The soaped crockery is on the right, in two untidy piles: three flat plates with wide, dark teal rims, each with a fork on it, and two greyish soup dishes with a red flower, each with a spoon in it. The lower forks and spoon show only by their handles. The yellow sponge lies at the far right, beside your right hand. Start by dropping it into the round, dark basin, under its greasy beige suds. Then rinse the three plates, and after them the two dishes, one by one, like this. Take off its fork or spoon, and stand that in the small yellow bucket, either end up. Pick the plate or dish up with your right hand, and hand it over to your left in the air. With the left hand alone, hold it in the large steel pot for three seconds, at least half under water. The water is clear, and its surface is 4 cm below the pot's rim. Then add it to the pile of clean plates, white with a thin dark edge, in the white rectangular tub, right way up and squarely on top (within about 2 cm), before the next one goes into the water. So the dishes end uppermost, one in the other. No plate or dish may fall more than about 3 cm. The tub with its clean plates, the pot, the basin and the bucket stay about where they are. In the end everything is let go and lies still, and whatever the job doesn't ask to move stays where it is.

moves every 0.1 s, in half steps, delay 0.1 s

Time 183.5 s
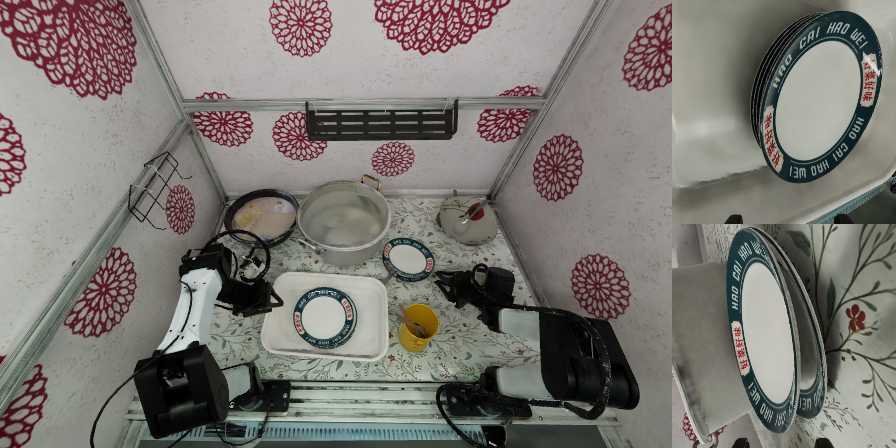C550 R576701358446545571516588455028 L457682326559580508580440509039

L503496501
hold
hold
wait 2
R494504513499502503500
R488508526499504506500
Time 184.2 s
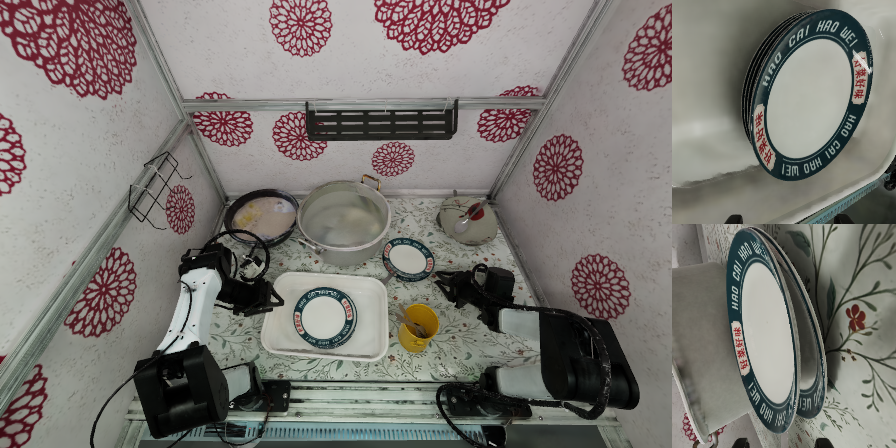C550 R576701358446546571516588455028 L457681326560579509579439508039

R482510535502506503500
R485504540507508500500
R483502548509508499500
R482506557511508498500
R480510551509506499500
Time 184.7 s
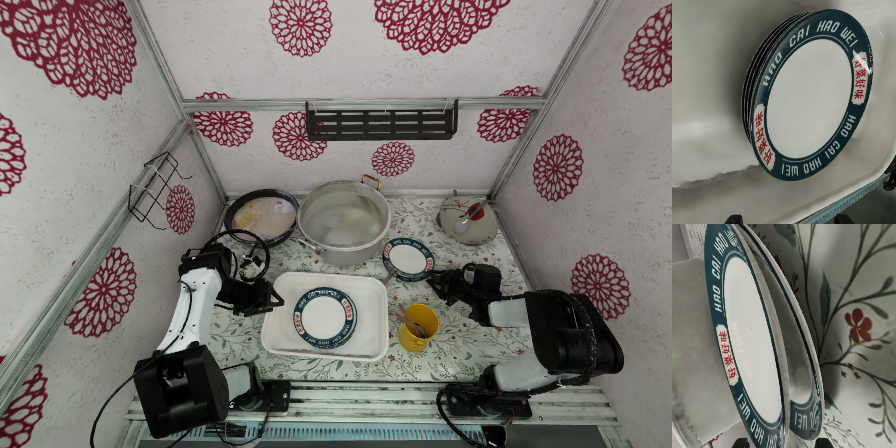C550 R570706364444547568514586452028 L457681326560579509579439509039

R483512540506504498500
R494502528506506498500
R502496518506506498500
R508494512506506498500
R508494509506506498500
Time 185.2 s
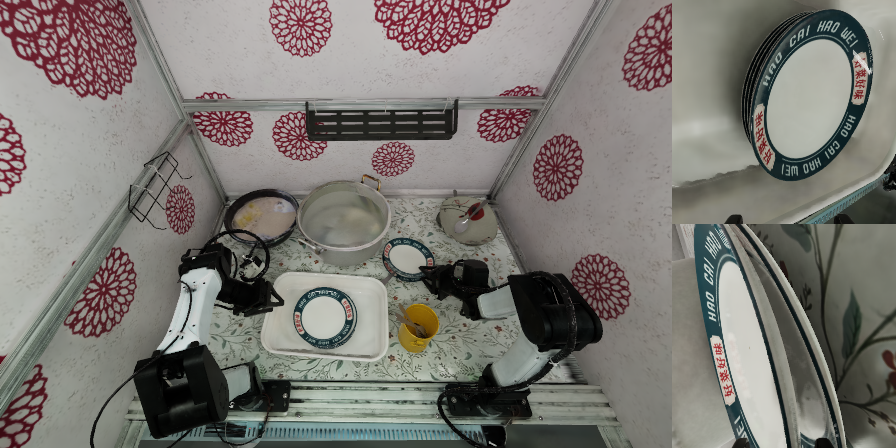C550 R567708368443546568514587452028 L457681326560579509579439509039

R507496507503506498500
R507496507503506498500
R505498504
R502498503
hold
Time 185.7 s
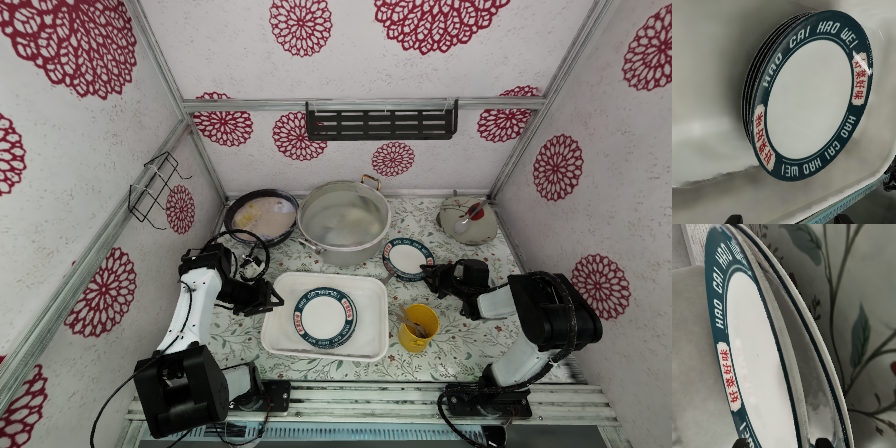C550 R568707369445546570514588454028 L457681326560579509579439509039

hold
R501504497
R500504496
R500504496
R500504496
R500504496
R500504496
R500504496
R500504496
R501502497
hold
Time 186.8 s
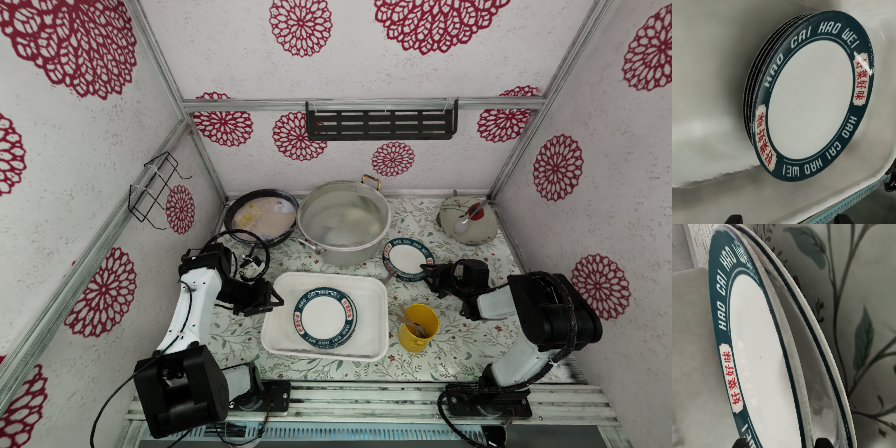C550 R568708369446546571514588454028 L457681326560579509579439509039

hold
hold
R500502500500500500472
R500500500500500500472
R500500500500500500490
hold
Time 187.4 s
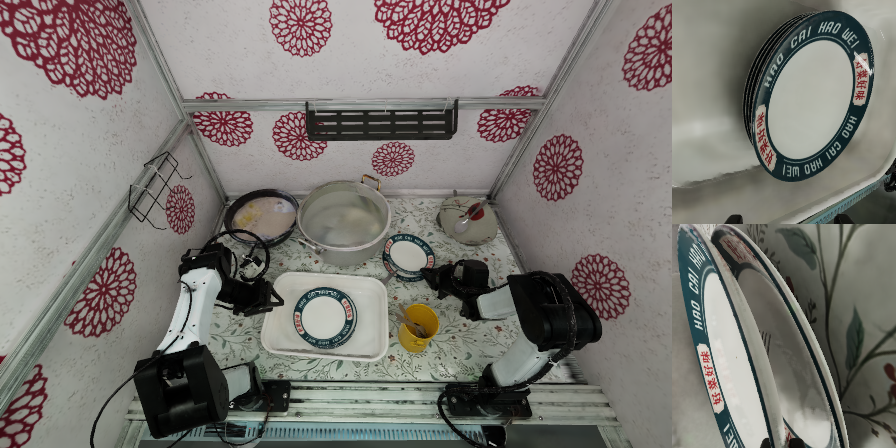C550 R568708369446547570514587453005 L457681326560579509579439509039

R499496503
R499496503
R506470501506498501496
R511446502510498501496
R522404498513494499496
R529368498519490497496
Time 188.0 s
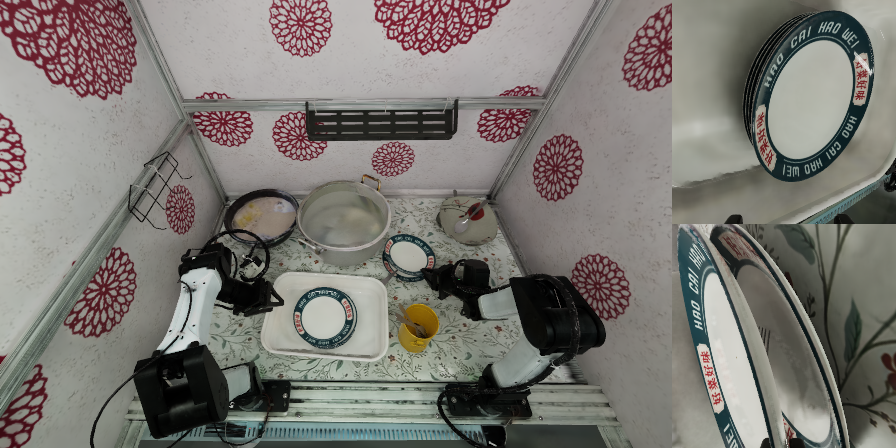C550 R569704368446546571514587454005 L457681326560580509579439509039

R533342496520482490496
R529334493517476487496
R500346486511468484496 L518484521502492492500
R476362477505466482496 L536468541505484485500
R422410478497466488496 L563442576509472473500
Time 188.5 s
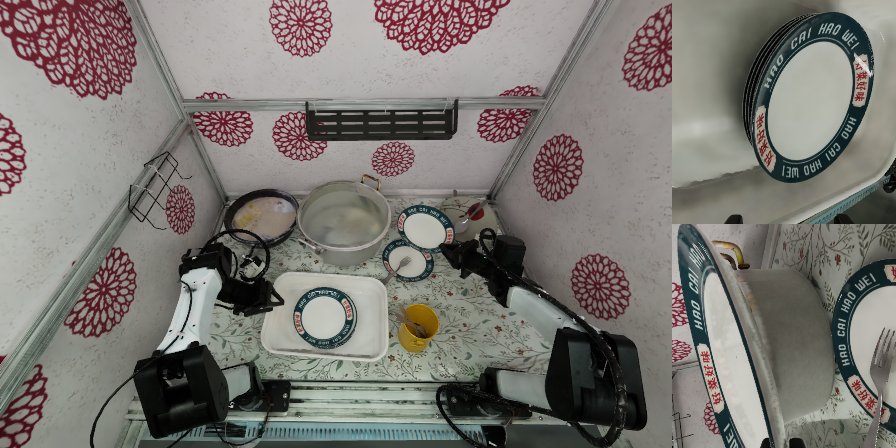C550 R575670371443538573525592471005 L459681327561579509578439511039

R381446484492470491496 L583420604512462464500
R353474492491476496496 L594404622515454457500
R358480508490486499496 L597396630518448453500
R370474523493496500496 L595390634518444450500
R371464532498500501496 L594380640520444449500
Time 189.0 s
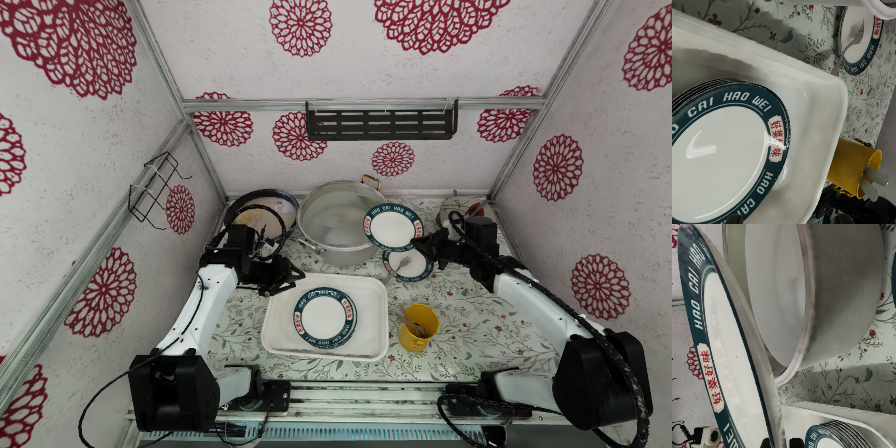C550 R546666368431546556536589471005 L476670345570566527562425524039

R390456532501502502496 L581386627520448454500
R407456533504502502496 L565396617519454459500
R450460529505506504497 L537420588515464471500
R482466523505508504496 L515440561514476481500
R498468515506508506496 L503452538514484489500
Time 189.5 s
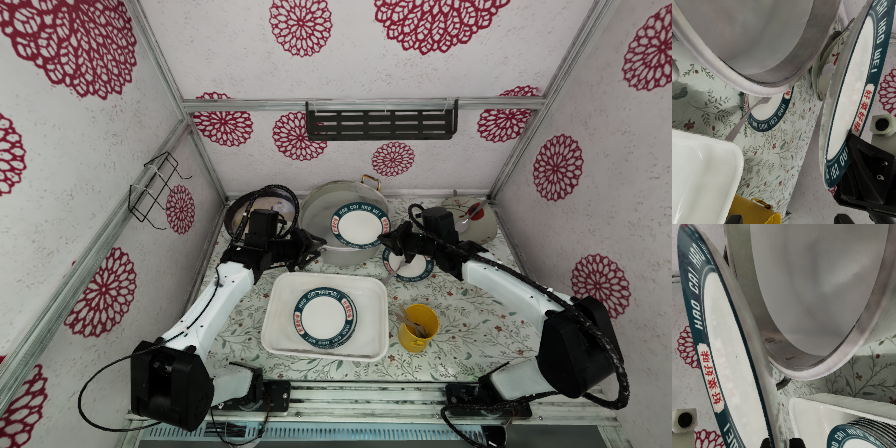C550 R528665371430548552538588470005 L488659361572552546541415533039

R500468514508506505496 L503462527513490491500
R499468513508504505497 L503466519513494494500
R498468511508504505496 L504468517514496496500
R496468509508502505497 L503472512512498497500
R497472507508502505496 L501478509511500498500
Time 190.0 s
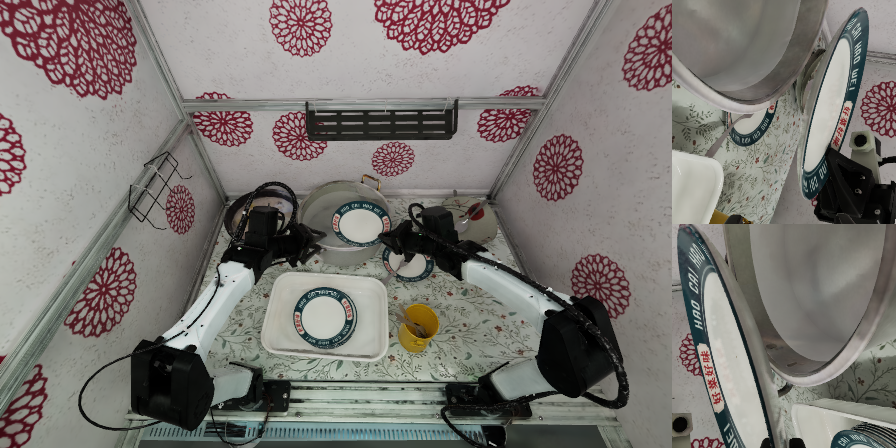C550 R529664372431548554537588470004 L488656363572548550537413532039

R498480504507500503496 L500484504506500498500
R498486501 L500492500
R498490501 L499496498
R499490498
R499492498
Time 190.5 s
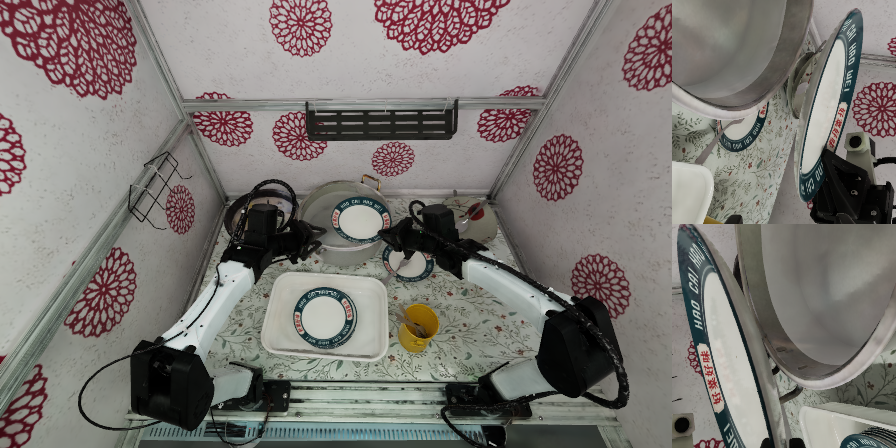C550 R528662373431546556536589471004 L488654364572546552536411529039

R499494498
R499494498
R499496498
R502496499
R502496499
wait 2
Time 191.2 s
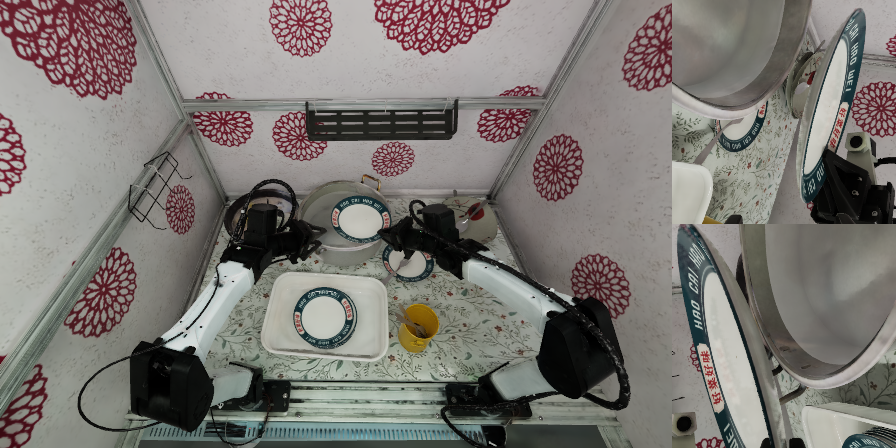C550 R528661373430545556535589472004 L488654364572546552536411529039

hold
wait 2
L516500511508502505500
L534496523517502508500
L539502532516502506500
L537512540512498504500
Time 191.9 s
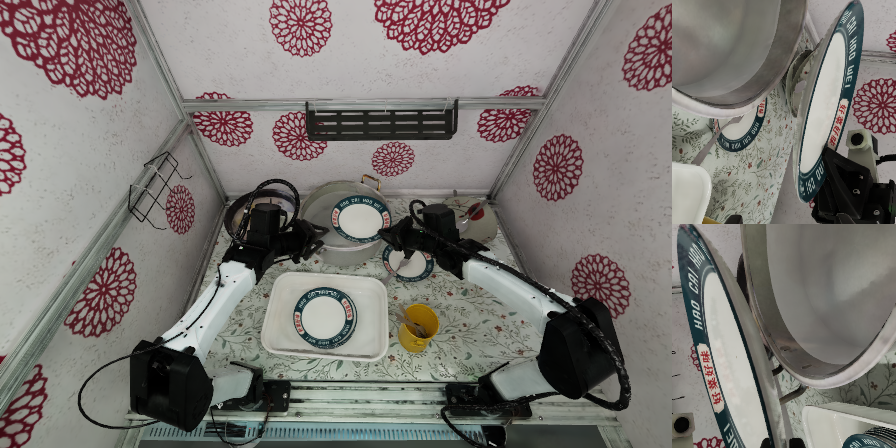C550 R528661373430545556536589472004 L492653364572545552538411524039

L533524548507496503500
L539526551506496501500
L540524548504496500500
L537518543504496500500
L521508534504494500500
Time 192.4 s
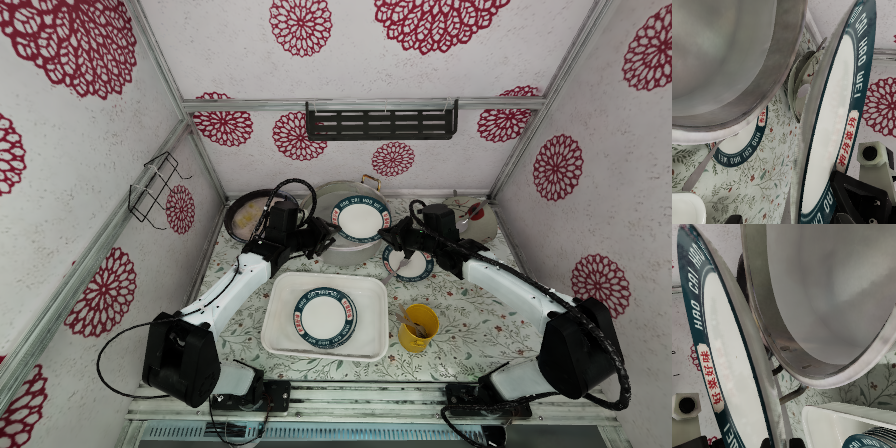C550 R528661373430545556536589472004 L499659370571547552541412524039

L512500526506494498500
L505500518503496498500
L504504514
L503506512
L503506512
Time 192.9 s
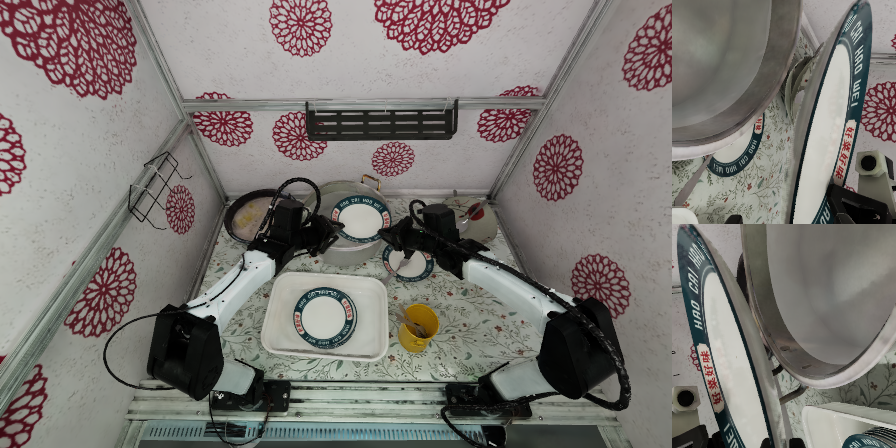C550 R528661373430545556536589472004 L500658372571546554540411522039

L503506512
L503504508
L500502504
hold
hold
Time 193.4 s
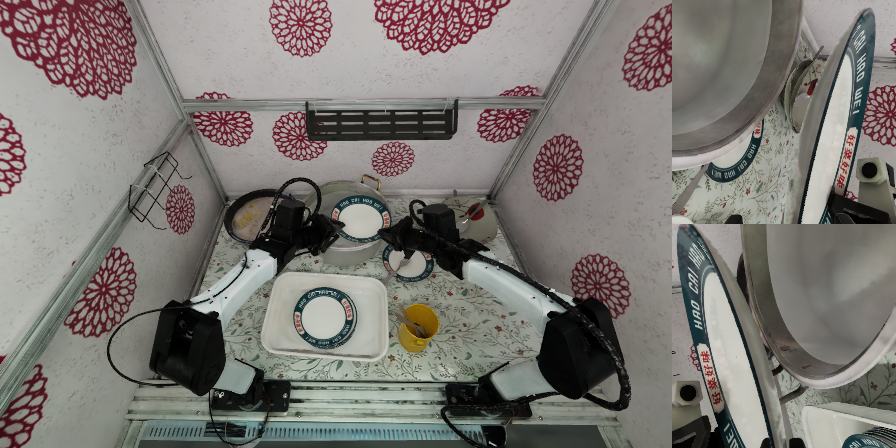C550 R528661373430545556536589472004 L501659374571545554539411523039

hold
hold
L501502497500500500461
L501502497500500500461
L500502500500500500484
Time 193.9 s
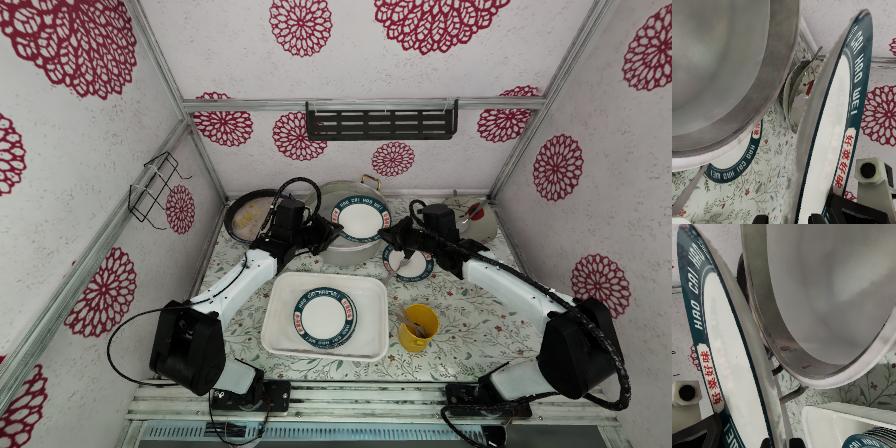C550 R528661373430545556536589473005 L500659374570545555540411522005

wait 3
R501508497497500499496 L502496499
R501512497494500499496 L503492501503500498497
R502516496493500497530 L503488501
R502518496493500497530 L503486501505500497497
R502520496492502498521 L503486501505500497497
R502520496492502498500 L503486501506502498497
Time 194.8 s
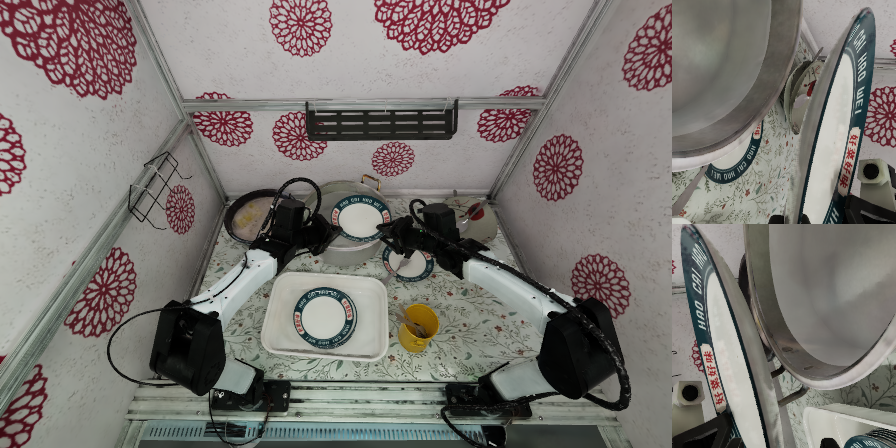C550 R528660373430545556536589473033 L501659374571545555539411523004

R529504475492500498500 L503486501506502498497
R555488456492500498500 L503486501506502498497
R580496454490488473500 L503486501506502498497
R596522465486476448500 L502488499
R585570491475460419500 L497494525498502504497
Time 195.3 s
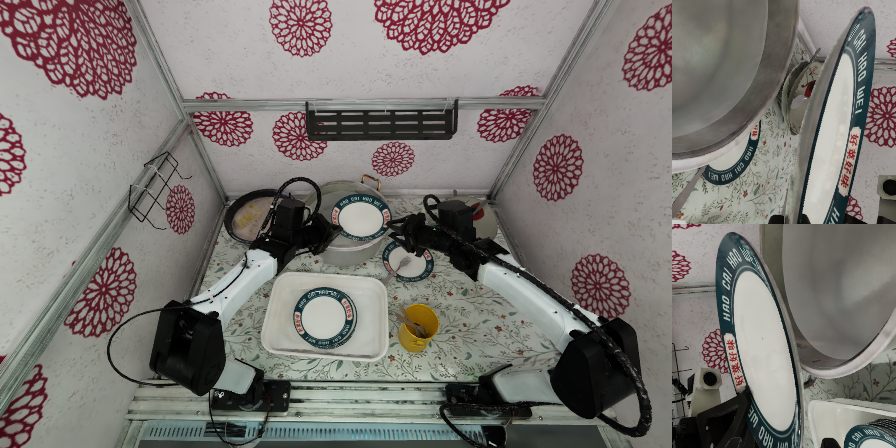C550 R538651370433546558541588478033 L501658374571544555539410522004

R571606504468450404500 L492500550492500510497
R563636505461444394500 L485510588482500516497
R572646497460444388500 L474528609472500523497
R582634495461446387500 L466550614463498528497
R588620496465446385500 L465566605458500531497
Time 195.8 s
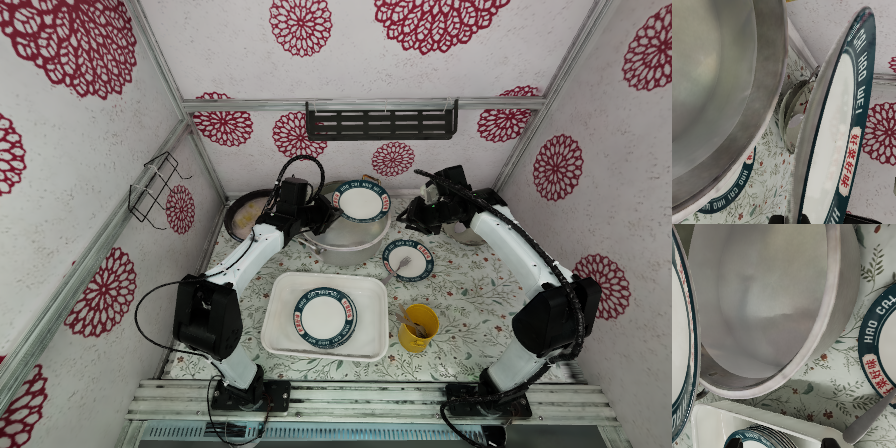C550 R547661382457581539586550492033 L500655394567551554544414526004

R583606490467452396500 L474592571457502532497
R575596481467458407500 L481614545457502532497
R558576465467472433500 L485638510458500531497
R545556462472484456500 L488646496462498529497
R533544462476492473500 L490644488466498529497
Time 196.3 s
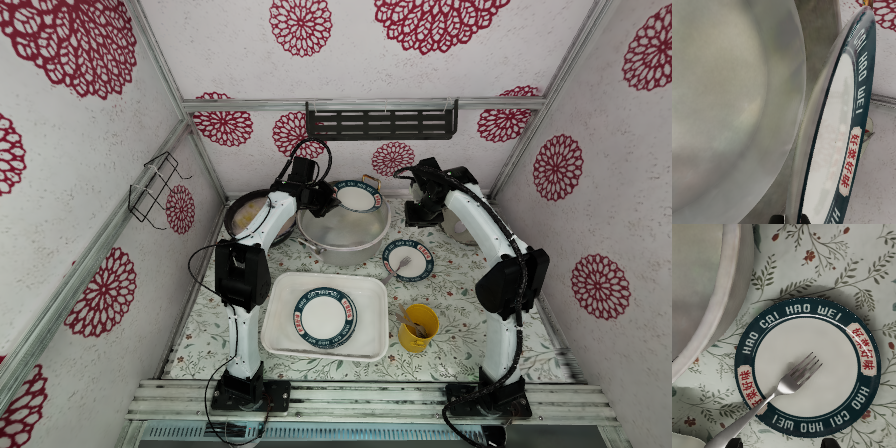C550 R556670386491596528599506510033 L499671408557569544557428540004

R522540467478496483500 L495636492471498528497
R515538471480498487500 L499622491476500525497
R513536473479500490500 L498606489476500522497
R510534475482500490500 L494570490484500515497
R505528482486500492500 L489540490489498512497
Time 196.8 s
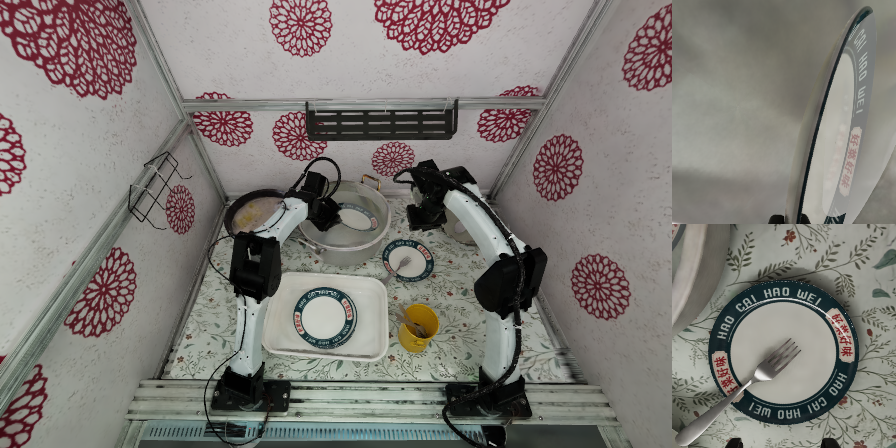C550 R558673383497597522599501511033 L500691408549580535564440547004

R501516487491500496500 L486522490491498508497
R500508493 L488518489491500508497
L491518489490500506497
L491518489490500506497
L492520488492500505497
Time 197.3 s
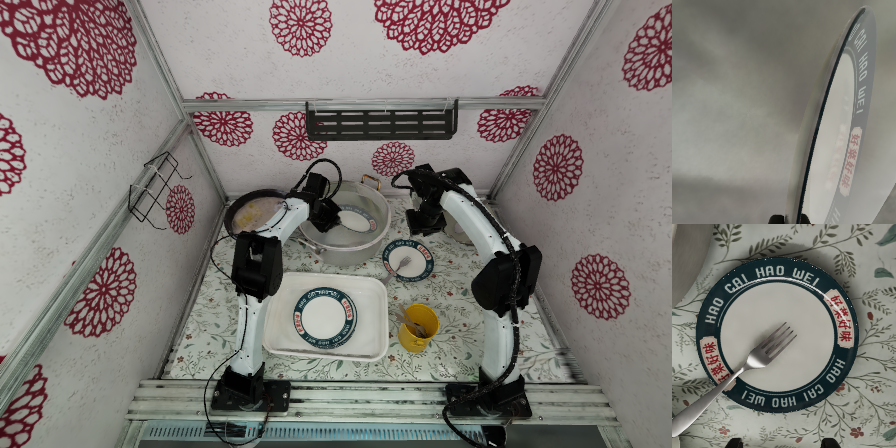C550 R559675382499598518599499512033 L500691409547581535565441548004

L492524488490500504497
L494520490492500503497
L496516493
L498508497
hold
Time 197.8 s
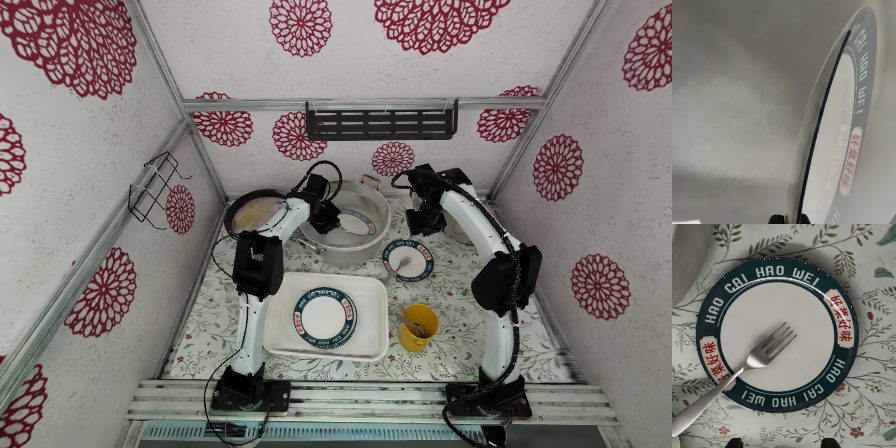C550 R559675382499598518599499512033 L499694407546583532566444550004

hold
hold
R485518488501520502500
R469538474503538501500
R448564452506568501500
R434562445513590501500
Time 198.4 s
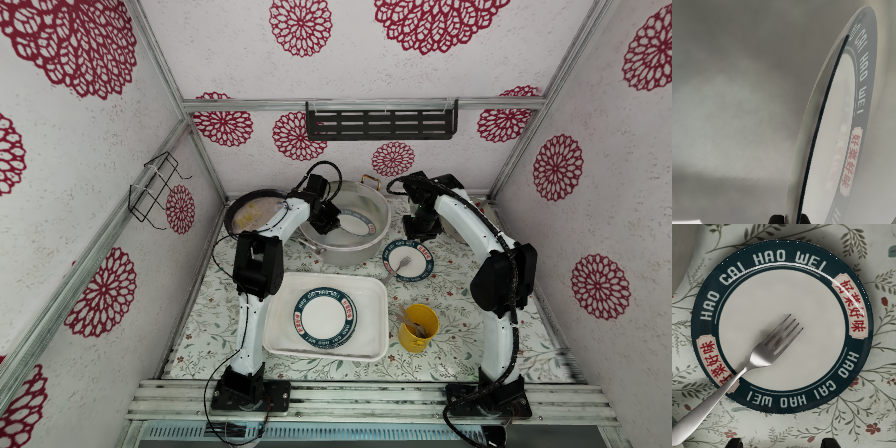C550 R555686376503599511600497500033 L499694407546583532566444550004

R430552450524606504500
R433550458528618503500
R447562469527610504500
R459574481525600503500
R484572501520570502500
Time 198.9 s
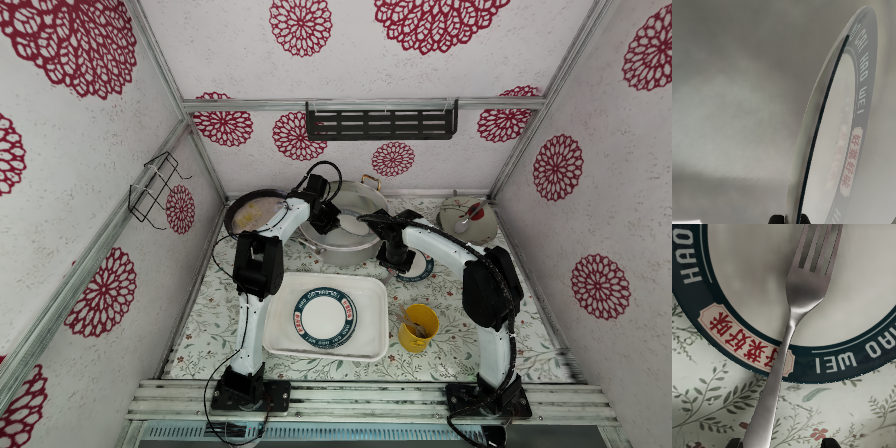C550 R540702364512599513584497446033 L499694407546583532567445550004

R500570514516546499500
R510554520512526500500
R511540517511514498500
R510520515509510499500
R510510512508506497500
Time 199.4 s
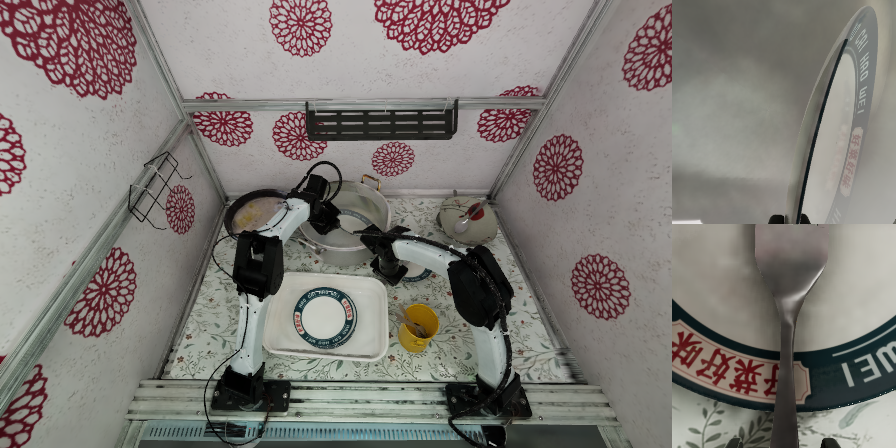C550 R539713364512598515573501432033 L499694407545583532567445550004

R513504509506504494500
R515504505503504493500
R515502502503504493500
R515504502503504493500
R515502502501504494500
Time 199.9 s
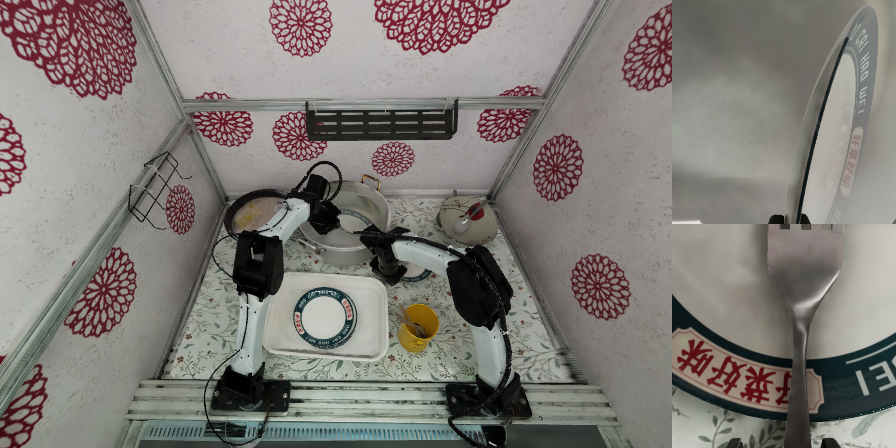C550 R539713365513598517573502431033 L499694407546583532566444550004

R512500500
R507500500
R507500500
R504500500
R503500498
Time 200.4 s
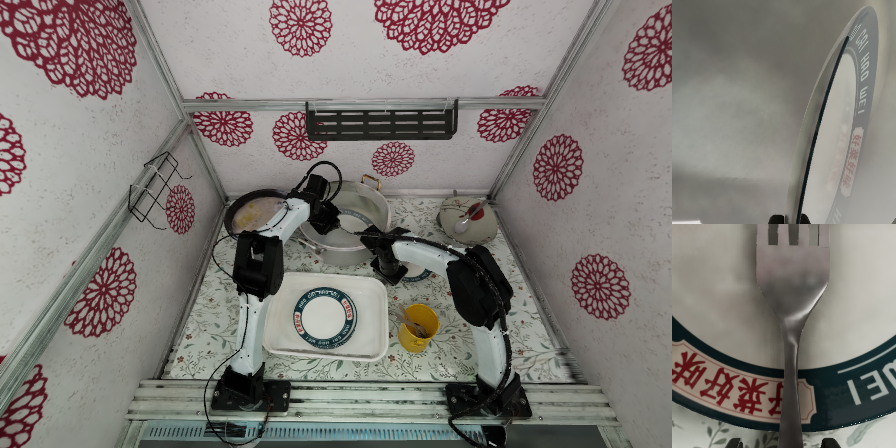C550 R540713365514597517572502430033 L499694407546583532566444550004

hold
hold
hold
R501500497500500500467 L496472498503500498497
R501500497500500500467 L494444494504500495497
R499500498500498500486 L489400490509502492497
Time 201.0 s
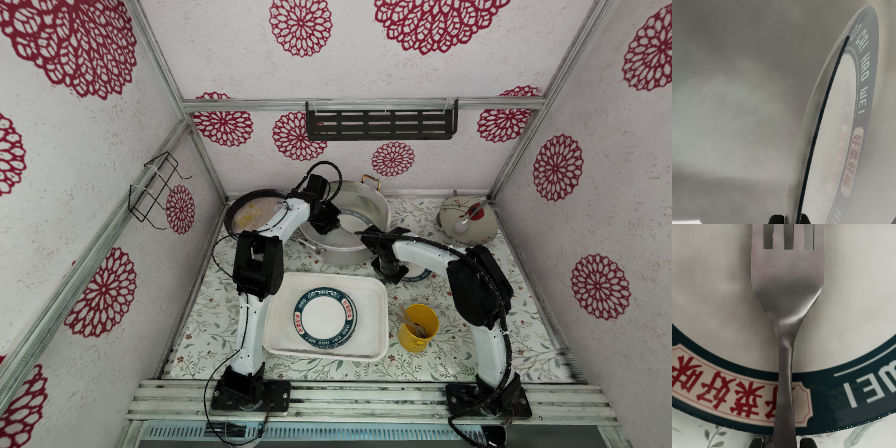C550 R541713365515597517572501430014 L499694407546583531566444550004

R499500498500498500487 L486354485511502488497
R499500498500498500487 L479314478518504484497
L473296469521504482497
L462334422516512485497
L456382383510520489497
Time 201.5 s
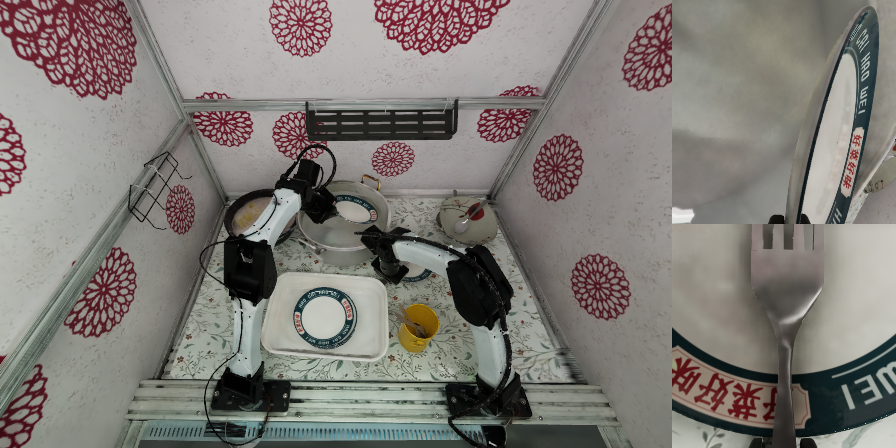C550 R541713365515597517572501430014 L496668404554576537562435544004

R495466496 L453436348501528494497
R492434491 L455464339500534496497
R493384474495504515490 L457478340501536494497
R489338464498510530490 L457480340503536493497
R489310445496520557490 L465486326500542493497
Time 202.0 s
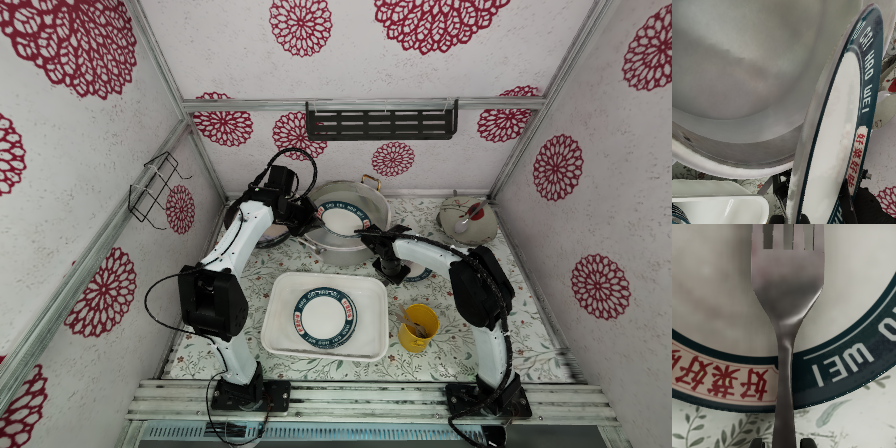C550 R542706361516598512571497430014 L484661377560574531565433535004

R494304431494528577490 L473490316499546491497
R494308412488530589490 L469504325501542490497
R497330398481530590490 L461518335502536489497
R492350391473528591490 L464544347504532488497
R487354390471526592490 L471562357505530485497
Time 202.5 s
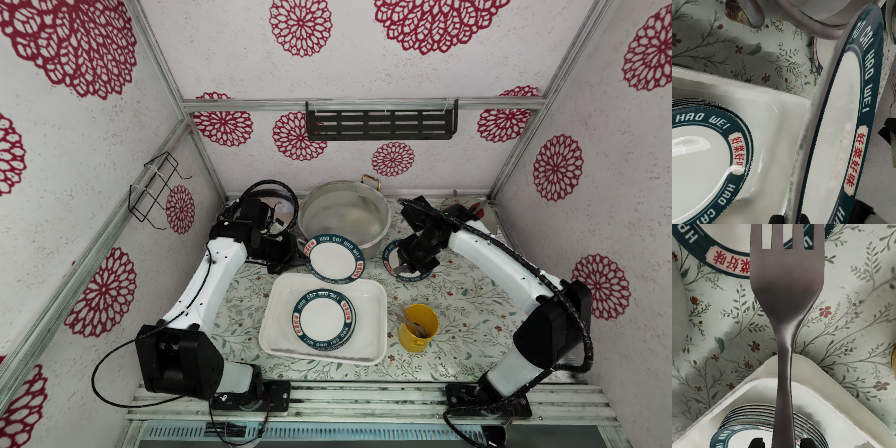C550 R545671348470595512549526417014 L477665344568571517568430520004

R485346391473526595490 L481582389505526485497
R485340391475526599490 L488588415506520487497
R487378390477522598490 L499578453507516488497
R488416392480518596490 L504562481511510491497
R496462396486508578490 L507528500511508491497
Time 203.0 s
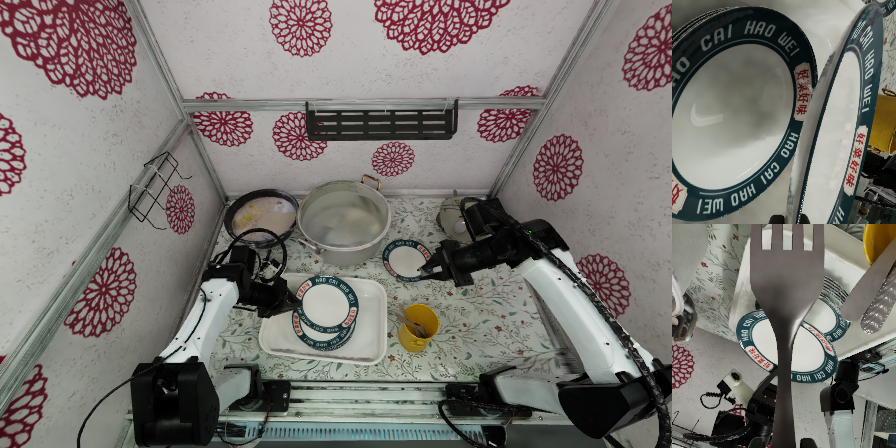C550 R549651327428568512514530406014 L473685327572569509567427515004

R501476409498502563490 L506504506509504492497
R505490433502498548490 L506490506506504491497
R509506447502496537490 L506490501502502492497
R504528481496496524490 L505490497498502494497
R499546503492494514490 L506492494497500492497
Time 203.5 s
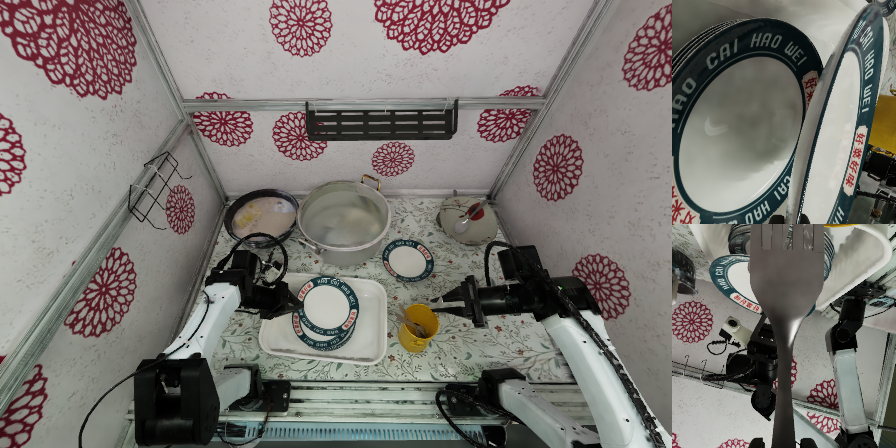C550 R553657313415551513499524403014 L473686328573567511566426509004

R497560518488494508490 L503492493497500495497
R498564530487498506490 L503494493
R501566535489500505490 L501496494
R502568537489500502490 L501498494
R502556532490502504490
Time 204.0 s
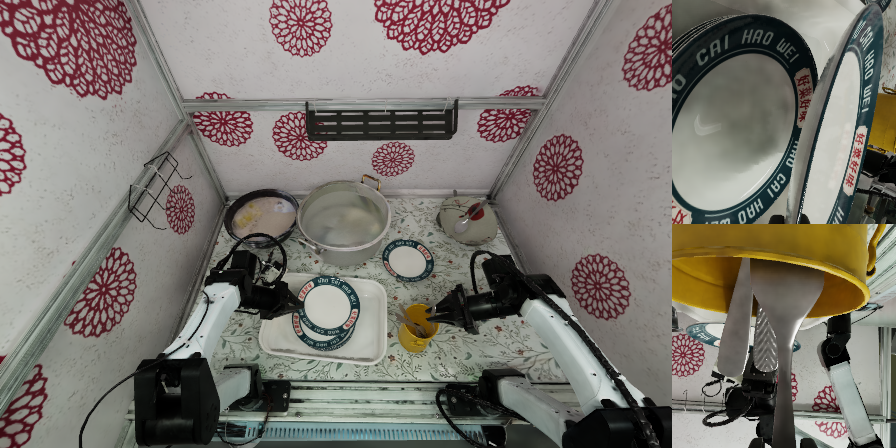C550 R554676316415553501500503400014 L474685327575565511565424510004

R502546525492502503490
R500520519
R499502517505500504490
R497490514508500505490
R496488512508500505490
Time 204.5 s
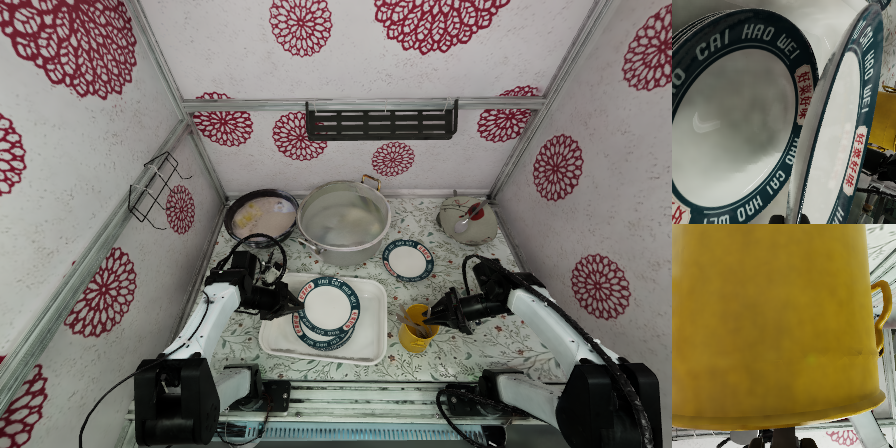C550 R554683317416554498499495400014 L474685327575565510565424511004

R498486511508500505490
R498486511508500505490
R496486509506500506490
R496486509506500506490
R497486507506500506490
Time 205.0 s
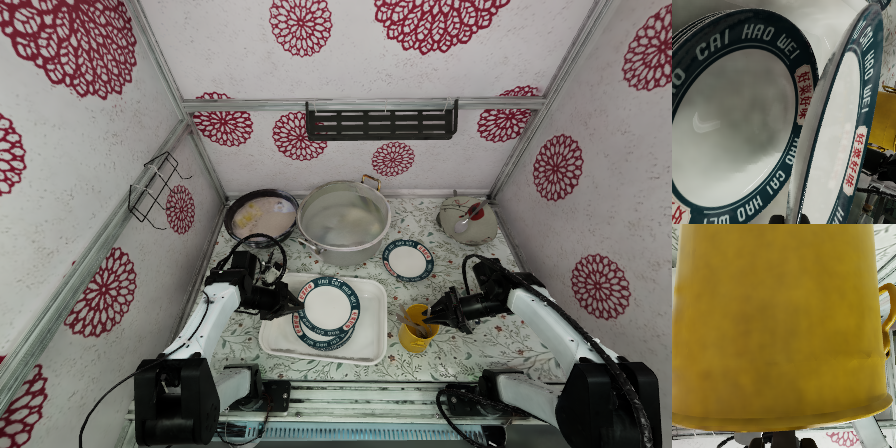C550 R554683318416554499499497400014 L474685327575565510565424511004

R497486507505500504490
R496488505
R498492504
R497496499
hold
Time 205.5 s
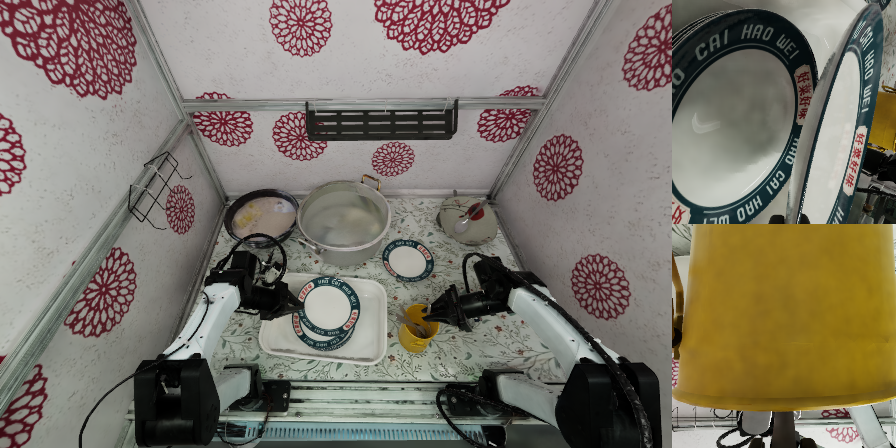C550 R554682319415552500499499400014 L474685327575565510565424510004

hold
hold
hold
hold
hold
R502502499498500501518 L497520499
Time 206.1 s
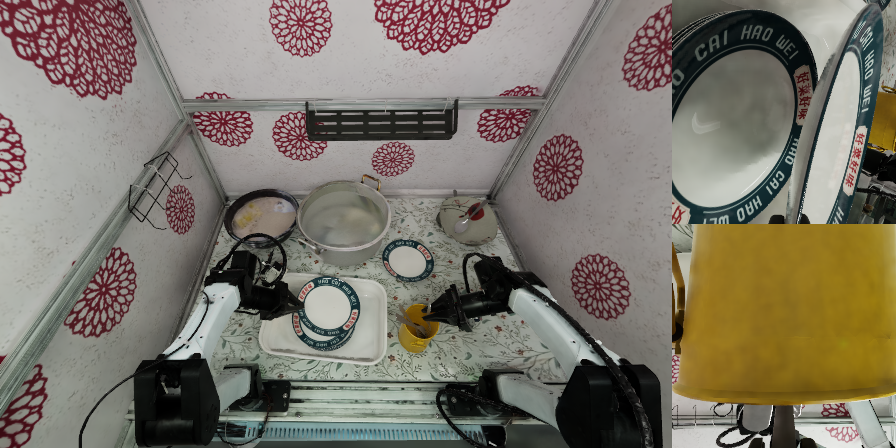C550 R554681319415552501499500400014 L474685327575565510565424510004

R502502499498500501518 L495540496
R502502499498500501515 L495562492
L492580488498502501497
L494568494
L496552500
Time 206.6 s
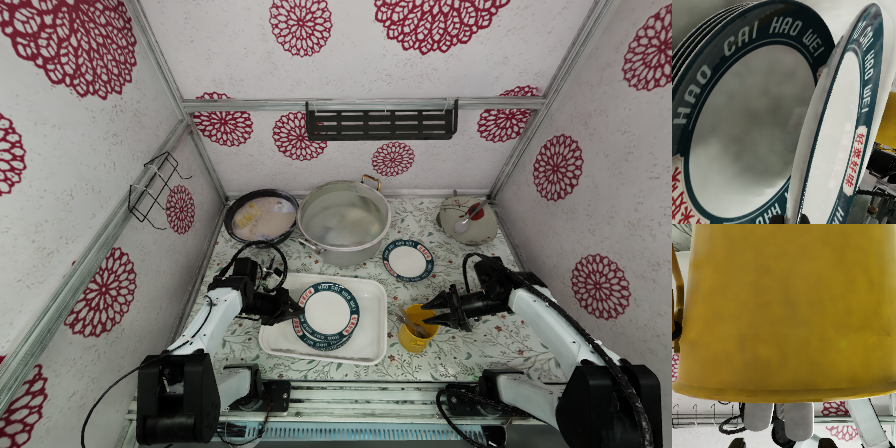C550 R554681319414551501499500400031 L473694326575566509565425512004

R516482499513498501500 L495532503504502502497
R532462498528496506500 L496526500
R556434521554492503500 L495524496499500503497
R567416538575488499500 L495526492
R566428574590482485500 L494522490496500505514
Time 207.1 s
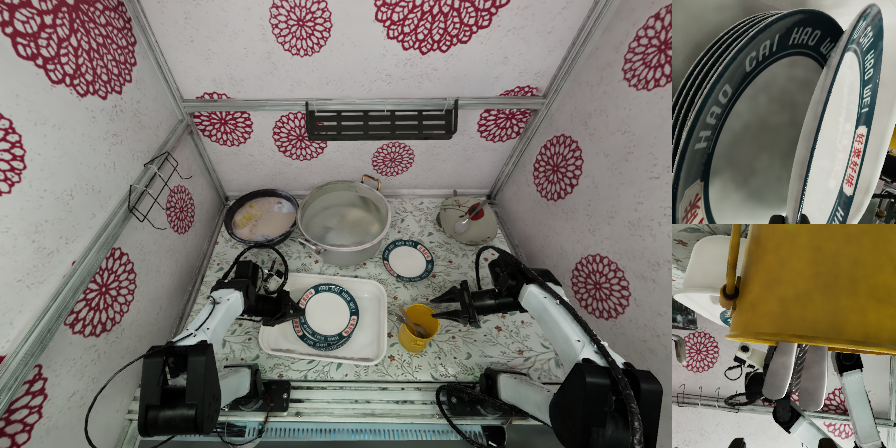C550 R562673325414549513497521402031 L473696327575565511565424509004

R559452600593480471500 L491518489495500503509
R552508616594480461500 L486518490493500519509
R557554627597486455500 L481518488491500534500
R558608622590492452500 L474518488488500555506
R559640614586496452500 L465514489486498571505
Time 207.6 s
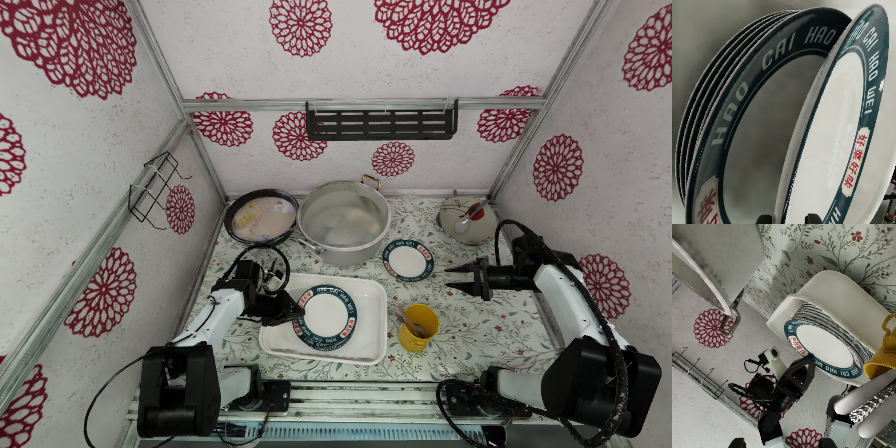C550 R572673343420551532513567427031 L472696327568573510572431508017

R556656607581498453495 L441482485488494548513
R557652608584500454495 L419450481490492521510
R554624603580502458500 L411426476492492498516
R550596596575502462500 L430416464494504483511
R542542580562502467500 L469448456491514482506
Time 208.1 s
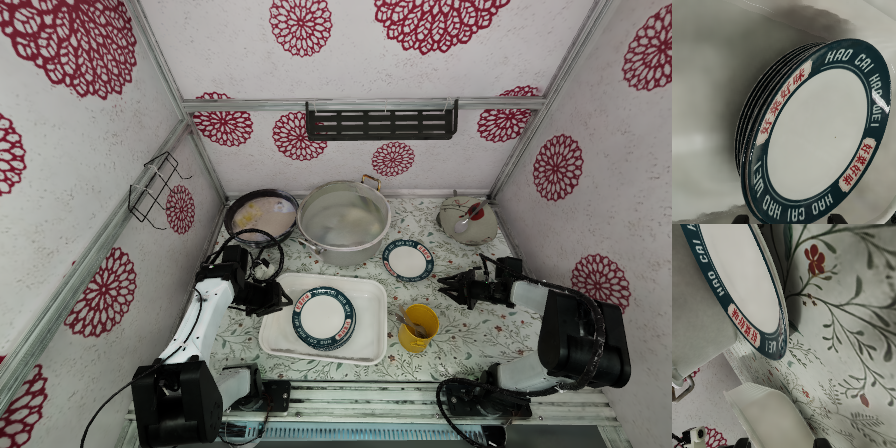C550 R578706354428551547527583450026 L459683330557581517580441513039

R531504561549502473500 L495482456487516487500
R522484543536502482500 L512506459486514492500
R517488527525504487500 L510508470490510495500
R513496517515504490500 L506510480491506496500
R512500511511504491500 L505510482492506498500
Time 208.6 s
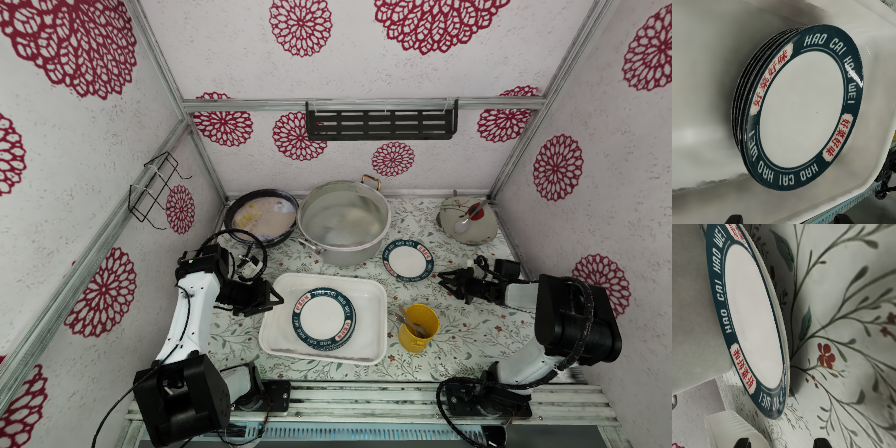C550 R581706361432547556534588466026 L458679326562578513577437510039

R510500508507504493500 L503510486492504498500
R506502506504502495500 L502510489493502500500
L502508492
L500506496
hold
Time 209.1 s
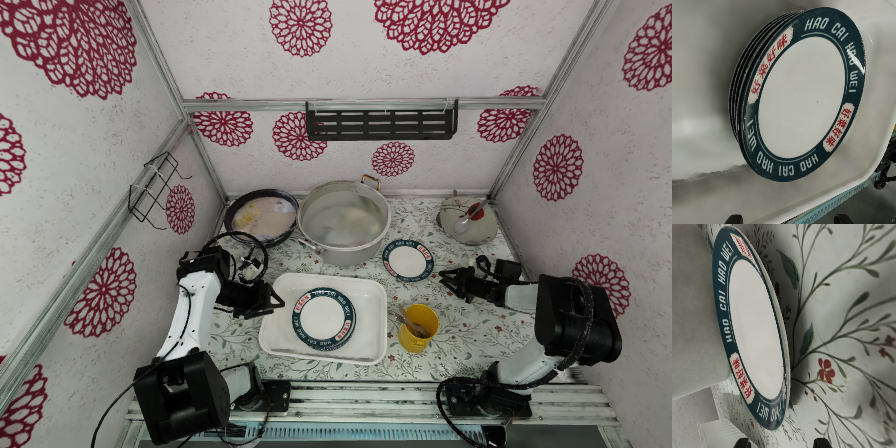C550 R582706362434548558536588469026 L458680324562578509577437511039

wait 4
R493512512502502499500
R487522525503504501500
R479526530
R470520531
R463508538
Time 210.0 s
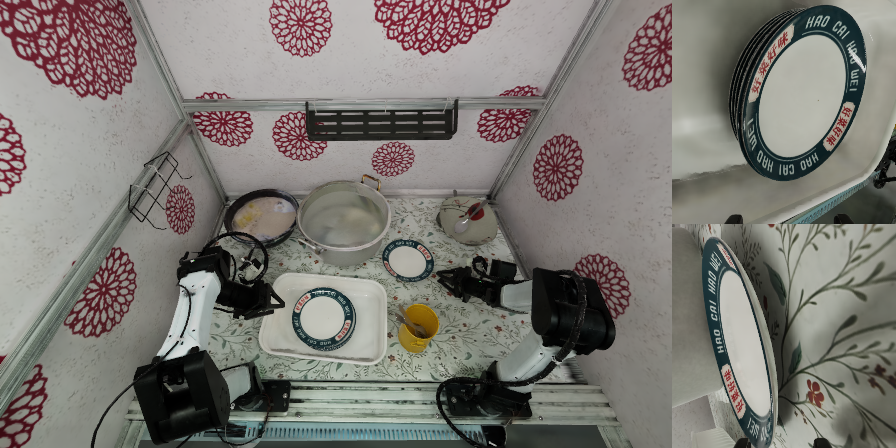C550 R580711365435548559536588468026 L458680324562578509577437511039

R457504544501504502500
R458506541500502500500
R464502540501500502500
R479496535
R489496524
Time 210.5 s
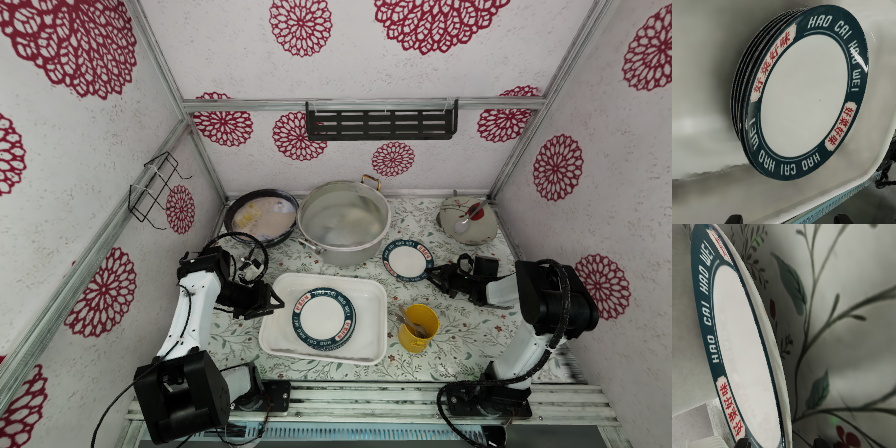C550 R572713370434548558536588468026 L458680324562578509577437511039

R495496515
R496496512
R494496513
R494496513
R495496510
